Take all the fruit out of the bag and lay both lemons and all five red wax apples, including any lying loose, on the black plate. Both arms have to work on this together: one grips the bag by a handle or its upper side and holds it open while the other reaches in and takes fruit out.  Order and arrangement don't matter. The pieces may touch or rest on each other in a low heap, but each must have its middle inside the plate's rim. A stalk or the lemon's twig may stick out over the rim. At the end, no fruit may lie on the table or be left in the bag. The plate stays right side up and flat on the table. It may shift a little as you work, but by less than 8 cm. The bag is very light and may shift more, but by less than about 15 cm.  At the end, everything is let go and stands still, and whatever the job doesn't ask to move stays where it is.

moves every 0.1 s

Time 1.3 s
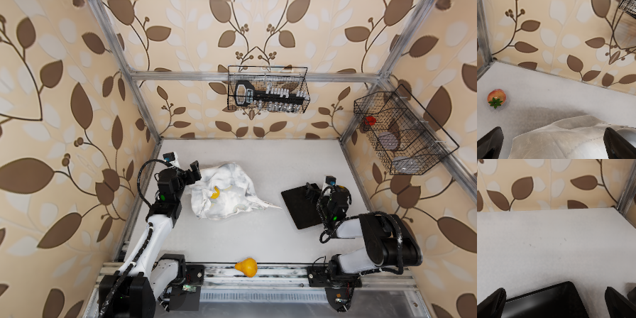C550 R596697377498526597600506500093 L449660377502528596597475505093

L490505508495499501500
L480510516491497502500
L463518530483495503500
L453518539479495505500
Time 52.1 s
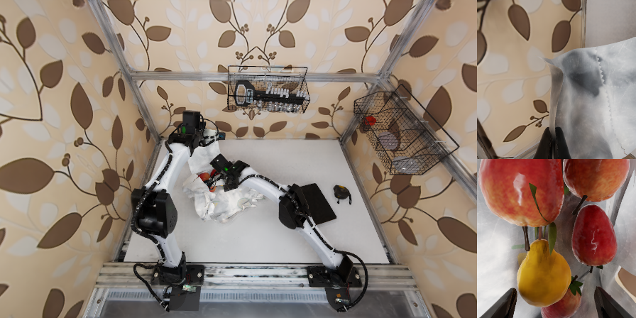C550 R488707389484586548473449582072 L462650418503556583491583445002

R500495502 L501491500
R501497501 L501493500
L501497500
R502501499
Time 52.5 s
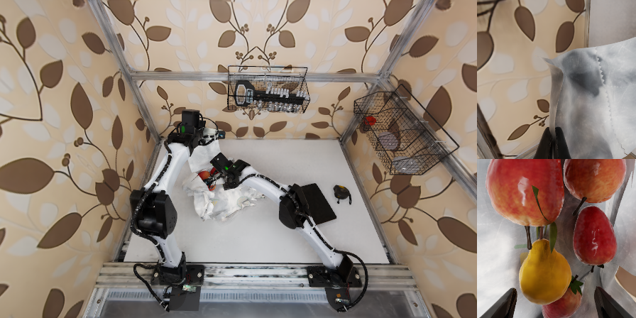C550 R488706390483585549474448581072 L462648418504554584491584446002

R502502498
R502502498
R502502498
R502502498
R501502498
R501502498
R501502498
R501502498
R501502498
R501506499
R501511499
R501516502
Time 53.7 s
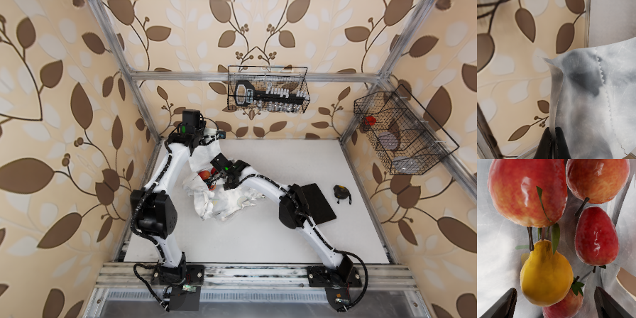C550 R488707390484586549474448581072 L463648418504554584490584447002

R499518505 L498501500
R498516508 L497500501
R498518508 L497499501
R498514507 L497499501
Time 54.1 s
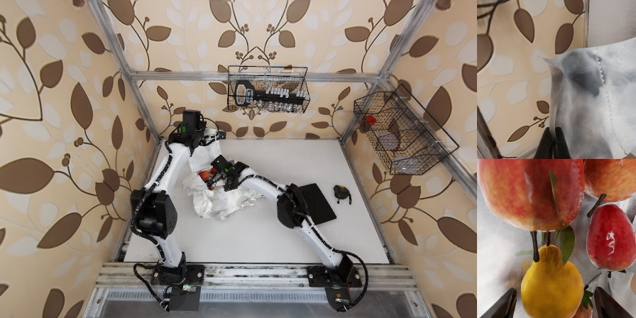C550 R488712391485586549474449582072 L463649418504554584490584446002

R497506505 L497499501
R496501503501499501460 L498499501
R496499502501499502460
R497500502501499501475
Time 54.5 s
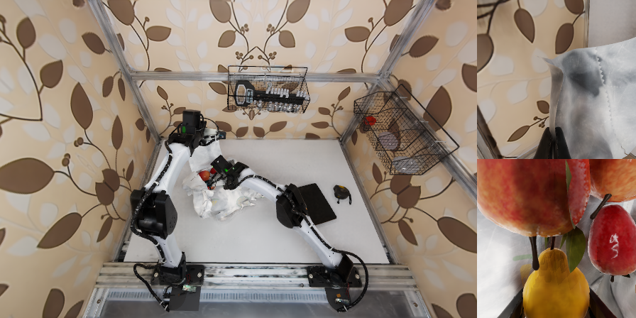C550 R488713392485586549475448582052 L463649418504554584490584446002

R498500501500499501479
R500491499501499500479
R500481498502499501479
R501469495502500502490
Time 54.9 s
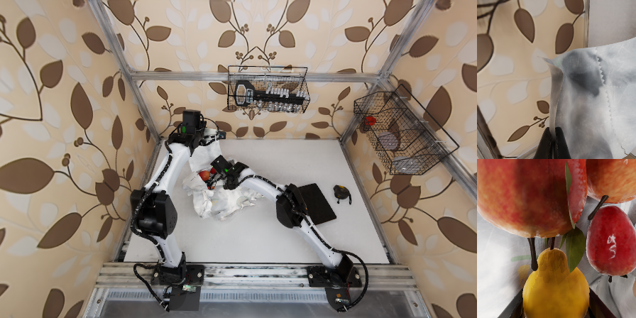C550 R488713392484585550474448581051 L463649418504554584490584446002

R503458493503501503490
R507450479499509510490
R509444466495517518490
R510450452490525525490
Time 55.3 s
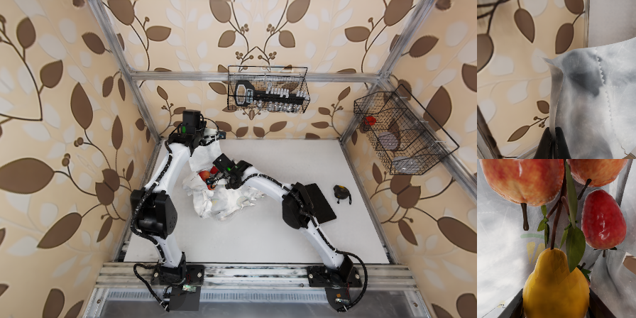C550 R492704387485586549485449585051 L463649418504554584490584446002

R505456446487529531490
R505466443485532534490
R506472442484534535490
R510474442485535537490
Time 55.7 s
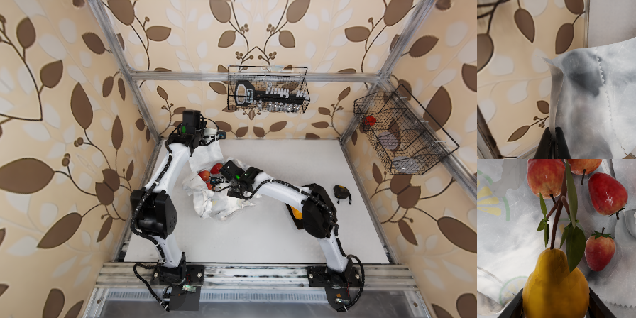C550 R498698369477588543522462590051 L463649418504554584491584446002

R511472441486536538490
R511471443487535538490
R508469448488534537490
R504474460490528532490
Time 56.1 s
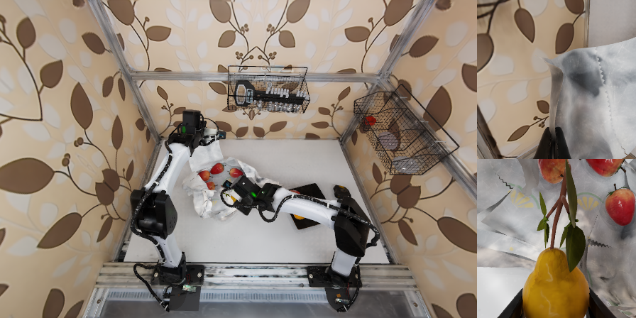C550 R505693350466584542558484580051 L463649418504554584491584446002

R502479470492523526490
R498484484495516519490
R496488492497510513490
R495489497499506509490
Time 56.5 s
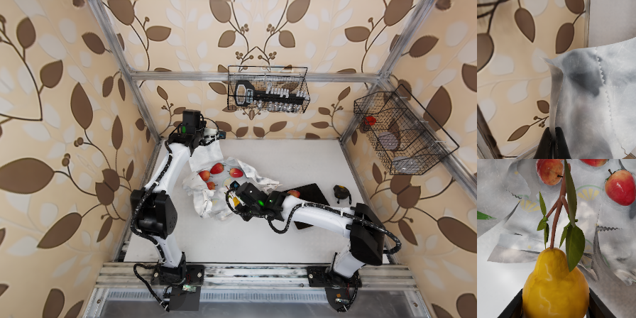C550 R505691345461581543571497571051 L463649418504554584491584446002

R496489498500503506490
R498490497500501505490
R498491497500501504490
R498491497500500504490
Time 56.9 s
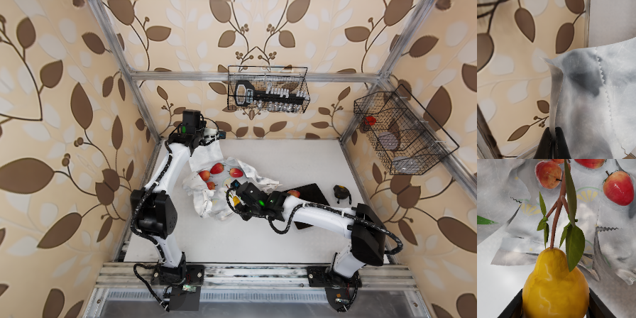C550 R505689345459580543572500569051 L463649418504554584491584446002

R498493497
R499497498
hold
R500502499
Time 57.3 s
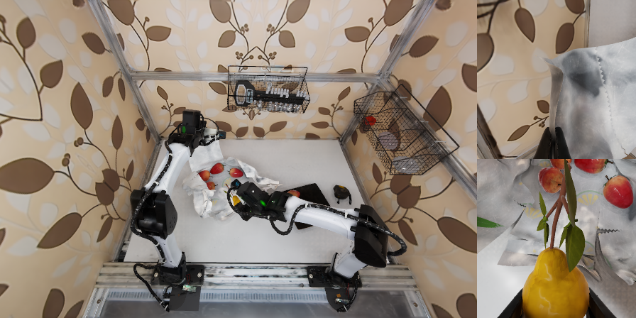C550 R505688345457579543572501569051 L463649418504554584491584446002

hold
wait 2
R514501503499504499490
R528502506498508499490
R552502511495516498490
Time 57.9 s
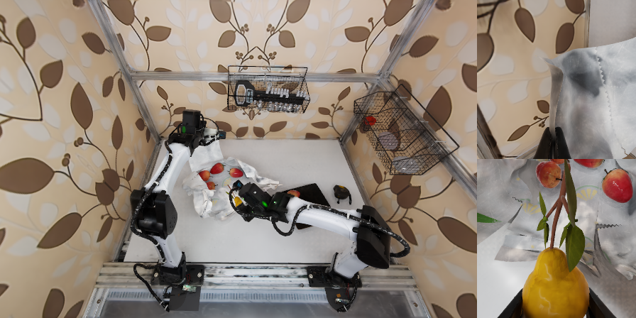C550 R508689344459580543574502567051 L463649418504554584491584446002

R570500517493522498490
R582502519491526497490
R587505516489526496490
R588509512488526495490
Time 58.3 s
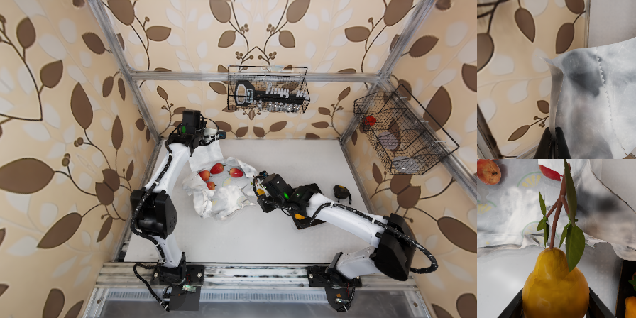C550 R533687352470582548589506545051 L463649418504554584491584447002

R589511510487526494490
R589511508486526494490
R592516506484526493490
R589514504484525494490
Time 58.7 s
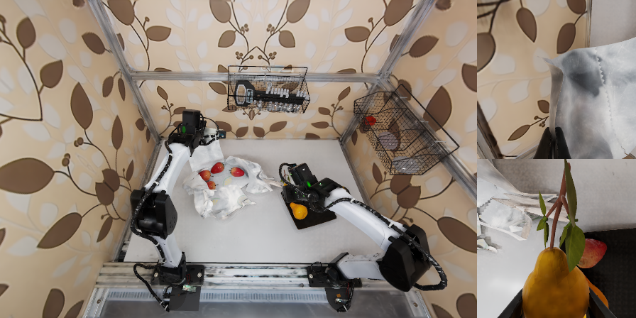C550 R561688359487588547599507514051 L463648418504553584491584447002

R586511503485523496490
R584509504485522496490
R582506506486521497490
R565523507488516497490
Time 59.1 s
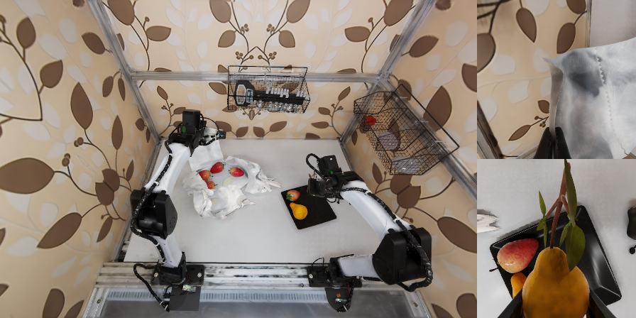C550 R590690363503592538598504482051 L463648418504553584491584447002

R550543504489511498490
R526555499491504498490
R511556499494500499490
R503543502
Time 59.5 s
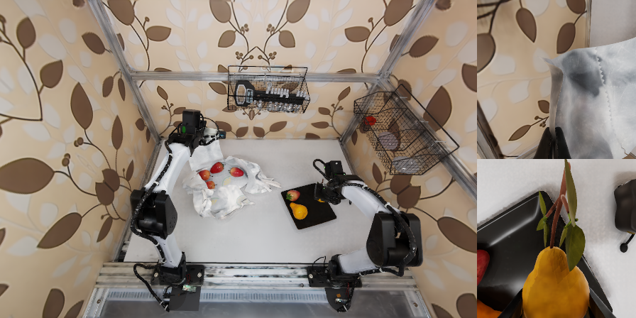C550 R599706362507596529597501474051 L463648418504553584491584447002

R502532506
R502518507501499500514
R502511505500499500513
R502506503499499500511
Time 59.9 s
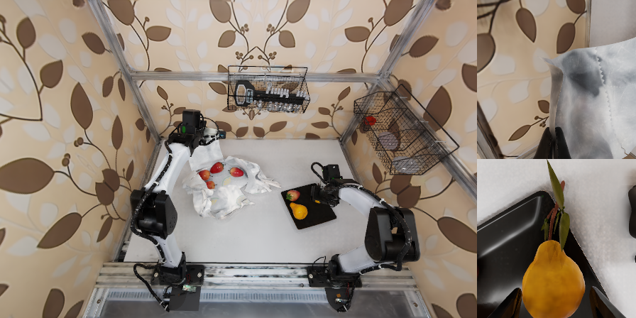C550 R599711364507595531597502475063 L463648418504554584491584447002

R502506499
R502507497497499499500
R502508496496499499500
R502507496496499499500
